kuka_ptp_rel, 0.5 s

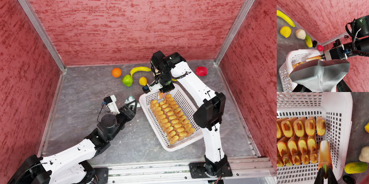R joints 30 124 129 -89 1 -82, 378 -94 175, 11 4 -99, 93 36 12, 5. L joints -46 63 24 34 -12 -63, 276 63 223, 82 -56 -9, -21 -44 87, 41. Camera -107 44 890, 56 -1 -83, -5 -100 -2

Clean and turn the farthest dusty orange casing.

R: PTP_REL {A1 -0.50, A2 3.09, A3 -3.93, A4 3.86, A5 -1.13, A6 -0.11}
R: GRIP(0.0)
L: GRIP(30.6)
